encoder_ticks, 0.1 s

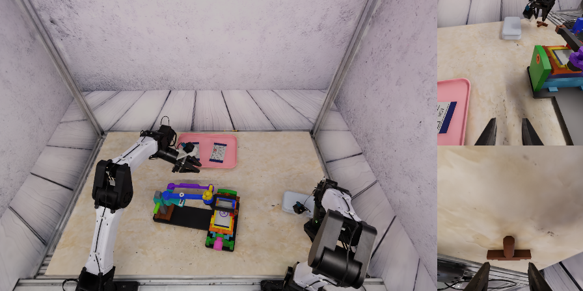R joints -26 85 48 -62 13 -57, 161 -427 51, -22 -15 -96, 53 -85 1, 38. L joints -16 138 118 -63 64 82, 422 21 129, -20 -88 -43, -97 22 0, 24. Camera -133 -67 892, 66 0 -75, 0 -100 0
1756,3019,2594,1347,2194,1394,38,1866,3614,3392,1329,2779,2976,24

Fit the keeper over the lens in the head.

1756,3019,2594,1347,2192,1394,39,1866,3614,3392,1329,2779,2976,24
